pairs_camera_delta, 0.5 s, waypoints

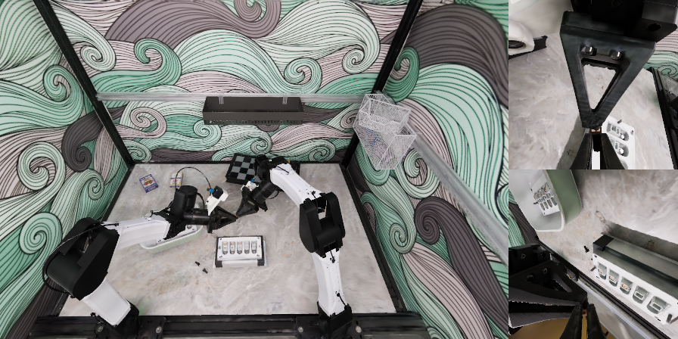R -53 159 811, -67 69 27, 72 52 46, 5. L -78 176 806, 92 14 37, 30 37 -88, 8. Camera 854, 1 -69 -72

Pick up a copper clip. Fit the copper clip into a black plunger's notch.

R: position x=+5 y=-10 z=-2 rotation rx=-0.9 ry=+0.0 rz=-0.7 grip=-5 | L: position x=+1 y=-4 z=-2 rotation rx=+1.4 ry=+0.6 rz=-0.4 grip=-8
